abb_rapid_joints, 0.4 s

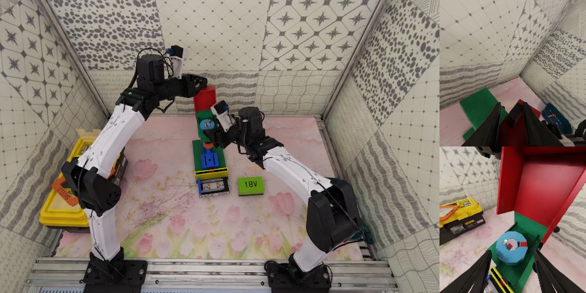R joints 28 94 75 -1 -21 -7, 420 -12 283, 60 73 -33, 77 -64 -2, 68. L joints -22 115 127 -29 23 -16, 511 30 410, 66 -70 -26, -60 -70 39, 35. Camera -120 -50 883, 60 2 -80, 2 -100 0
T_ROB_R: MoveAbsJ [27.9,94.3,74.8,-0.7,-21.3,-7.3], vmax, fine, tool0;
T_ROB_R: g_MoveTo 67.8;
T_ROB_L: MoveAbsJ [-22.5,115.0,126.8,-28.9,23.1,-15.8], vmax, fine, tool0;
T_ROB_L: g_MoveTo 35.5;

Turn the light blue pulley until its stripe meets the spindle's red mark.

T_ROB_R: MoveAbsJ [28.7,97.3,77.8,1.4,-21.8,-7.9], vmax, fine, tool0;
T_ROB_R: g_MoveTo 68.4;
T_ROB_L: MoveAbsJ [-22.4,115.8,128.6,-31.3,23.4,-16.0], vmax, fine, tool0;
T_ROB_L: g_MoveTo 34.6;
